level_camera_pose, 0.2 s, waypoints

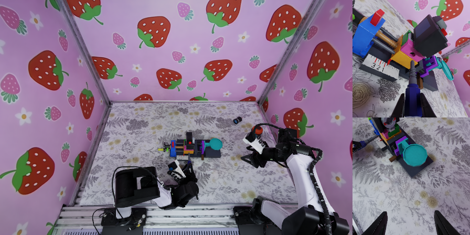R 335 701 357, -52 74 41, 63 1 78, 63. L 64 804 339, 25 24 94, 71 -70 -1, 19. Camera 883, 0 77 64, 100 0 0
R584675339448574541563501578063 L516701335525524594571430499019

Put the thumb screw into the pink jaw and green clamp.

R584675339447574541563501578063 L517701337525524594571429499000
